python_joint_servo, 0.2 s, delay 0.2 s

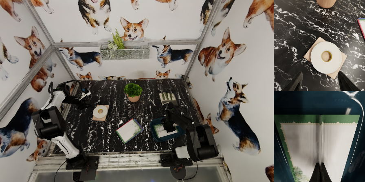R joints 7 79 41 -51 1 86, 200 -277 28, 0 -2 -100, -97 -23 1, 2. L joints 18 106 86 -65 42 74, 378 313 143, 26 -62 -74, -86 -50 10, 63. Camera -128 -49 884, 64 -1 -77, -3 -100 -1
right.servo_j([0.129, 1.379, 0.712, -0.893, 0.017, 1.499])
right.gripper.move(0.002)
left.servo_j([0.312, 1.854, 1.497, -1.128, 0.736, 1.291])
left.gripper.move(0.063)

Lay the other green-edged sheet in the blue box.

right.servo_j([0.136, 1.331, 0.784, -1.042, 0.021, 1.514])
right.gripper.move(0.074)
left.gripper.move(0.064)
